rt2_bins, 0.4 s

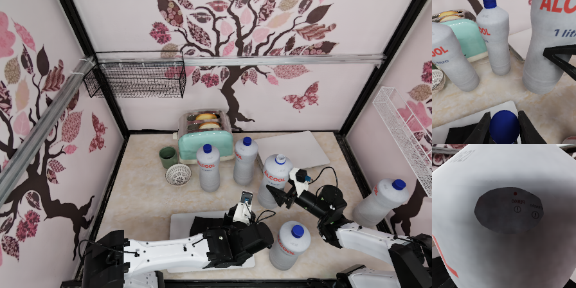R 311 -109 217, 67 74 -2, 74 -67 -2, 77. L 210 15 209, 88 -19 -44, -24 -97 -7, 31. Camera -128 87 918, 66 1 -75, -1 -100 -2

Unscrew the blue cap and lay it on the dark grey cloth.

0 128 128 128 128 128 128 156 120 147 96 128 127 127 255
